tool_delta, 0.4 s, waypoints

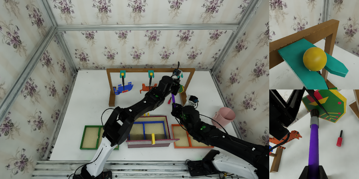R 232 732 451, -20 39 90, 79 60 -8, 15. L 256 671 584, 67 22 71, 73 0 -69, 12. Camera 891, 0 79 61, 100 0 0

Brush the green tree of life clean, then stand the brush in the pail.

R501498502498500500485 L500500500500501500488
